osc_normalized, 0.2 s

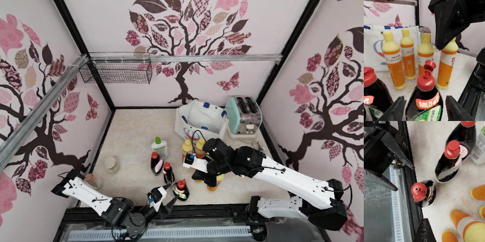R 105 -12 240, -2 63 -78, 97 -19 -18, 0. L 63 83 194, 65 -76 -11, -76 -65 0, 51. Camera -107 49 856, 64 -2 -76, -3 -100 0

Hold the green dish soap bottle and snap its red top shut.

[-0.002, 0.000, 0.000, 0.000, 0.000, 0.000, 1.00, 0.000, -0.004, 0.001, 0.000, 0.000, 0.000, -0.17]
